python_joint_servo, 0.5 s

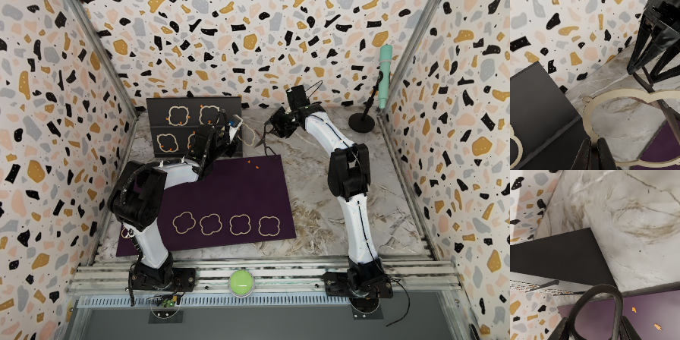R joints 21 137 124 -39 -26 63, 541 -30 145, 39 60 -70, -40 -58 -71, 39. L joints -21 103 57 29 6 19, 475 96 184, 84 -45 -29, -53 -80 -29, 5. Camera -199 -11 928, 56 4 -82, 3 -100 -2
right.servo_j([0.365, 2.397, 2.172, -0.682, -0.453, 1.106])
right.gripper.move(0.039)
left.servo_j([-0.371, 1.796, 0.990, 0.500, 0.110, 0.335])
left.gripper.move(0.005)

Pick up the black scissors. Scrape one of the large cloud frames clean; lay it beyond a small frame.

right.servo_j([0.364, 2.393, 2.161, -0.675, -0.374, 1.114])
right.gripper.move(0.000)
left.servo_j([-0.371, 1.795, 0.986, 0.435, 0.077, 0.328])
left.gripper.move(0.000)
